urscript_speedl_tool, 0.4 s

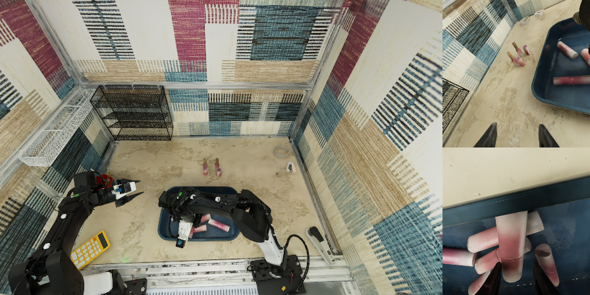R -114 848 315, 3 99 12, -97 0 24, 36. L -328 708 399, 72 43 55, 31 50 -80, 45. Camera 911, 1 75 66, 100 -2 0

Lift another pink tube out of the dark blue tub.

speedl(in_tool([0.002, 0.001, 0.025, 0.00, 0.00, 0.00]), a=5) # right
rq_move(157) # right
speedl(in_tool([0.000, 0.000, 0.000, 0.00, 0.00, 0.00]), a=5) # left
rq_move(134) # left
